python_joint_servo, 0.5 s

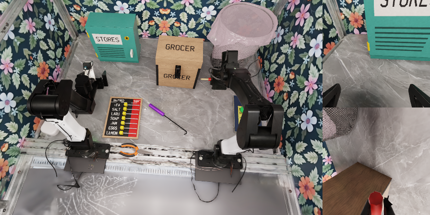R joints 3 81 57 -31 -7 92, 361 -264 129, 53 14 -83, -84 -3 -54, 15. L joints 3 93 16 64 -3 1, 381 335 97, 96 11 -25, 10 -99 -4, 94. Camera -197 -49 878, 46 3 -89, 7 -100 0
right.servo_j([0.053, 1.418, 0.987, -0.541, -0.122, 1.603])
right.gripper.move(0.015)
left.servo_j([0.057, 1.628, 0.274, 1.118, -0.058, 0.009])
left.gripper.move(0.094)

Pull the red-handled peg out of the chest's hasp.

right.servo_j([-0.092, 1.929, 1.481, -1.029, -0.147, 1.402])
right.gripper.move(0.000)
